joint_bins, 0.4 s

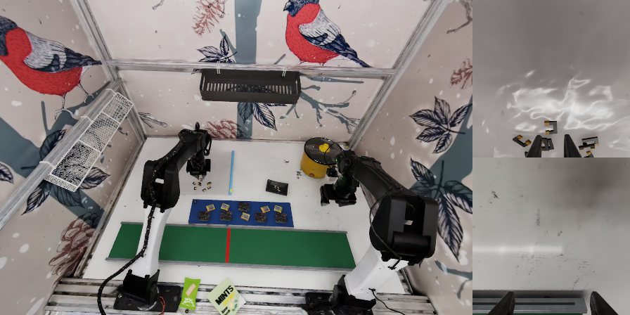R joints -6 104 78 -64 1 -7, 329 -343 80, 0 0 -100, 0 -100 0, 64. L joints -12 142 127 -74 1 -17, 469 205 29, -1 0 -100, 10 -100 0, 21. Camera -82 29 809, 66 2 -75, 4 -100 1

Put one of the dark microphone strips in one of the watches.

128 128 127 128 128 128 177 128 128 121 134 128 118 57
